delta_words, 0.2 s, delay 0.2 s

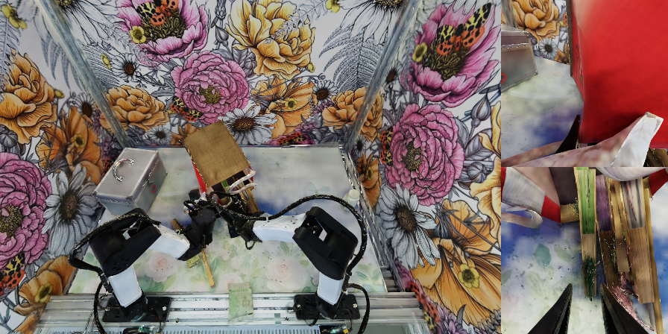R -46 835 419, -18 83 53, 95 2 30, 38. L -176 764 491, -11 18 98, 97 -21 15, 9. Camera 878, 0 76 65, 100 0 0

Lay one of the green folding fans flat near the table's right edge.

R right 5 down 28 near 4 tipnear 3 ccw 1 tipright 2 open 1 L down 4 near 1 tipnear 1 tipleft 2 close 9
